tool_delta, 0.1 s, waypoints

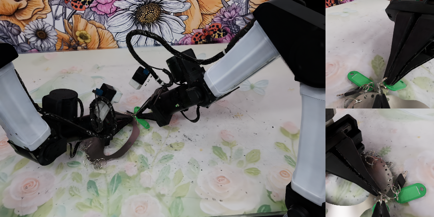R -70 469 448, -81 57 13, 26 16 95, 2. L -108 482 442, 79 33 52, 56 -4 -83, 2. Camera 512, -1 71 71, 100 2 0

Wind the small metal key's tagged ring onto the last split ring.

R502504498497501501498 L504504503497500501498
